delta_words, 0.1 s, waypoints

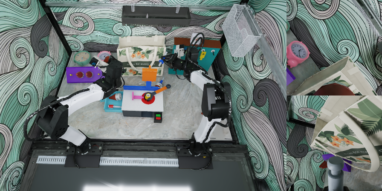R 130 697 671, -77 24 59, 40 90 15, 16. L -176 646 604, -29 17 94, 59 -74 32, 45. Camera 931, 1 86 51, 100 -1 0

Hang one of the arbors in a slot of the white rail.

R right 48 down 24 away 3 tipaway 24 cw 3 tipright 14 close 16 L left 59 down 78 away 3 tipnear 5 ccw 11 tipright 5 close 45
